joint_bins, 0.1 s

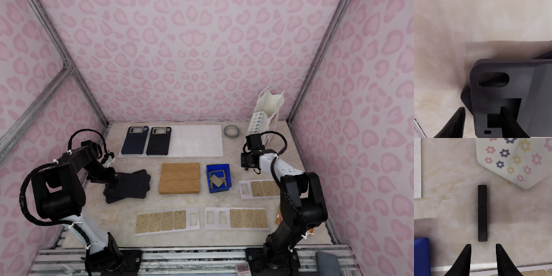R joints 8 96 61 -25 6 9, 401 -264 79, 49 -2 -87, -5 -100 0, 29. L joints 20 106 71 -52 2 25, 322 416 41, 5 -2 -100, -9 -100 1, 44. Camera -118 -55 890, 64 0 -77, -1 -100 0

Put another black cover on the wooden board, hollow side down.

128 128 128 128 128 128 81 128 127 127 129 127 128 119
